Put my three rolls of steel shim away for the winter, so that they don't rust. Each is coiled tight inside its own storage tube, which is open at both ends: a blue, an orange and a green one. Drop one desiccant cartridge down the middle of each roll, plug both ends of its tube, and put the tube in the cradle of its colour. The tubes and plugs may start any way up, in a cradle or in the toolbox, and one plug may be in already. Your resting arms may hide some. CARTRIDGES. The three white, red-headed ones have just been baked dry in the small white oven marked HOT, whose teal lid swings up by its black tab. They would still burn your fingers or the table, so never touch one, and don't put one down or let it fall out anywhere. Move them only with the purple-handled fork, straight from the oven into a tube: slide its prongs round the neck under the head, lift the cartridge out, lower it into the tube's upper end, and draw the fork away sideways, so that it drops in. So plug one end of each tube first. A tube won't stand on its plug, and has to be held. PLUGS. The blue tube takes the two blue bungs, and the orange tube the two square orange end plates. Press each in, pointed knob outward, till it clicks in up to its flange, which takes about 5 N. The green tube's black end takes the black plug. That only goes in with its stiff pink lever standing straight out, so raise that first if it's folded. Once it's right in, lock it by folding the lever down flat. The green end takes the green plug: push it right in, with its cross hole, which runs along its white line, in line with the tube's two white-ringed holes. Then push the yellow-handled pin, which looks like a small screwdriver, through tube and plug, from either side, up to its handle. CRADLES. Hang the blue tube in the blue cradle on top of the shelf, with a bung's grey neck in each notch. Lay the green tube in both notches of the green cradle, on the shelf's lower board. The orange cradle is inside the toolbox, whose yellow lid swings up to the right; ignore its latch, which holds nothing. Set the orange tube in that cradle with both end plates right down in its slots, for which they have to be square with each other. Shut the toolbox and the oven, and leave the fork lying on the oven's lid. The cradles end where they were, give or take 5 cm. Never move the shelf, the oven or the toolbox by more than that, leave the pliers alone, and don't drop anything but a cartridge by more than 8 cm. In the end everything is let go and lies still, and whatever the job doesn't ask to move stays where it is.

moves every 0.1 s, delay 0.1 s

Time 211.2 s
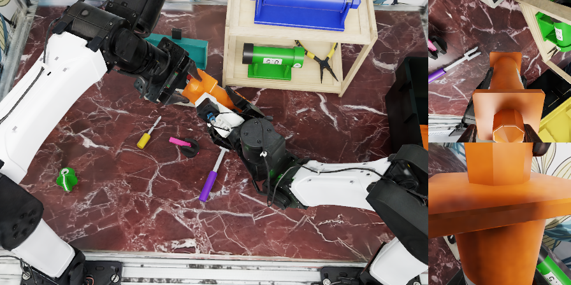C567 R505671347460521589570445545046 L491653341555583511557453568043

R543524495475516493490 L489488498511517501490
R550535493472518491490 L494500498512521501495
R556543492470520489490 L496504501514523501500
R560546490469521488490 L497506503515524500500
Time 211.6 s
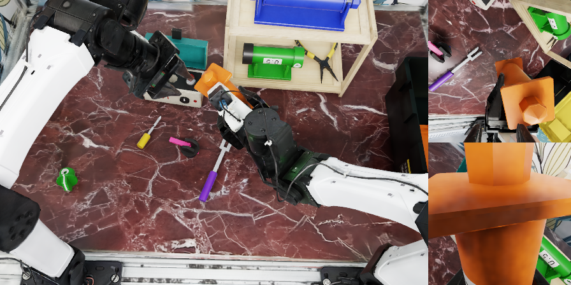C567 R512669346467535588576454546046 L489649340556582511566448554033

R562544487470521488490 L497509503515524501500
R564540484471522489490 L497509503515525500500
R565538482471522489490 L497509505516525500500
R564536479471522489490 L497510506516525499500
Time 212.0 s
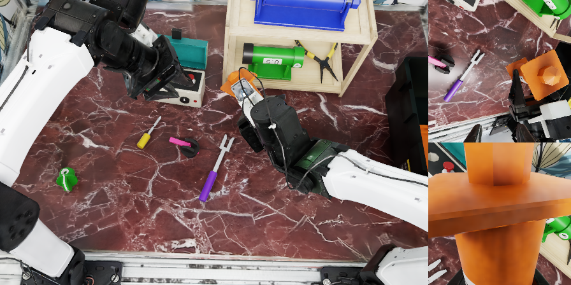C567 R525675344483556581582462543046 L488650339557582508577444530033

R564535477471521489490 L497511506515524499500
R562535473471520489490 L497512506516524499500
R562534471470520489490 L498512506516525498500
R560532469470520489490 L497513506516525498500
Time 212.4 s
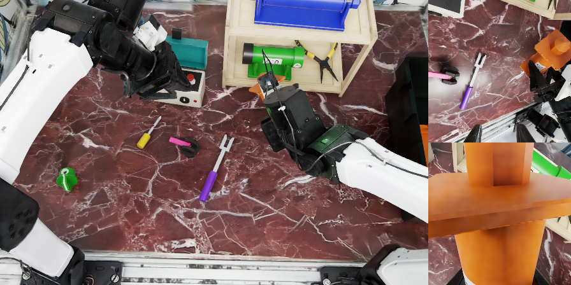C567 R539680342499572570588468534046 L488652339558581505581442504033

R558530467470520490490 L497512507516525498500
R557530465469520490490 L497514507516525497500
R556532463468520490490 L497515507516525497500
R555533461466520490490 L496516506515524497500
